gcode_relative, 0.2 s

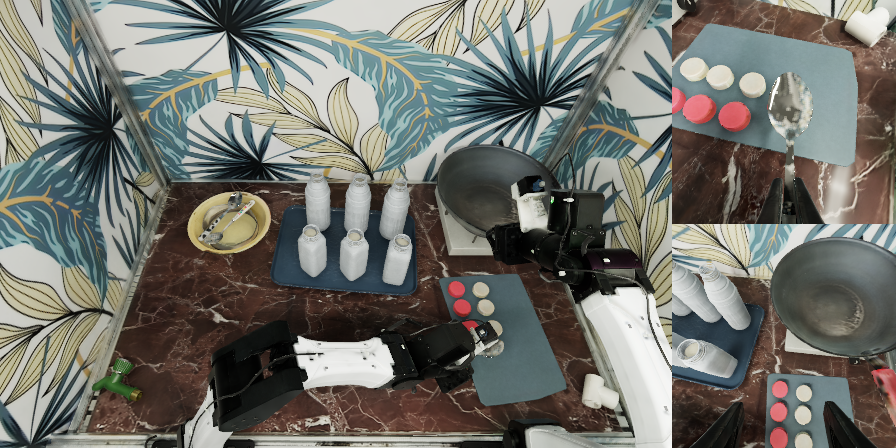R 343 -280 287, 73 11 -67, 14 -99 0, 58. L 171 -216 90, 27 -70 -67, -93 -36 0, 9. Camera -97 51 884, 61 -1 -79, 0 -100 1

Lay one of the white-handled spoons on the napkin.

T1 G91 G1 X0.0 Y0.0 Z0.0 A0.0 B0.0 C0.0 S58.3
T2 G91 G1 X-4.3 Y-27.0 Z-6.8 A0.6 B0.0 C-1.2 S0.0
